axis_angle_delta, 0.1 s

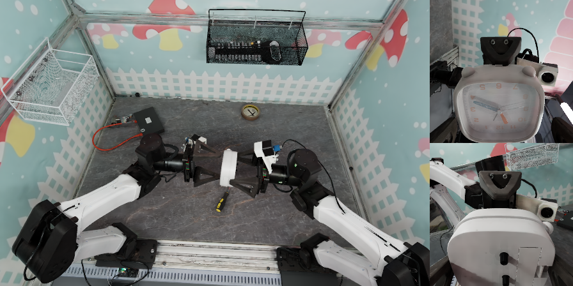R 188 -40 287, 9 100 -1, 97 -9 -20, 89. L 192 19 291, -5 -100 1, 20 0 98, 93. Camera -130 19 875, 57 1 -82, 5 -100 2

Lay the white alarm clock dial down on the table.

right position: 1.3 -1.7 -2.5; rotation: -0.38 0.81 -0.44 15.2; gripper: 4.7
left position: -0.4 2.4 -0.5; rotation: 0.55 0.37 -0.75 0.8; gripper: 9.4
